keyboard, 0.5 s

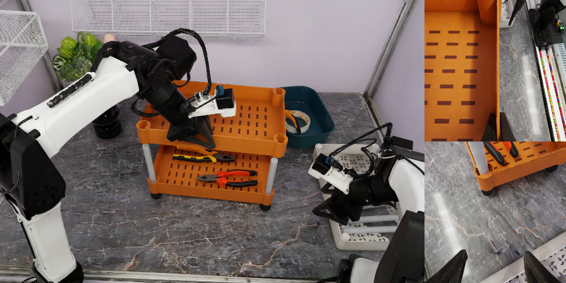R 265 662 446, -55 77 31, 49 0 87, 64. L -3 517 497, 62 78 -9, -12 -2 -99, 2. Camera 768, 0 72 69, 100 -1 0

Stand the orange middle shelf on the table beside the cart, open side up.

R> r1 L> a16 r13 w3 q6 x2
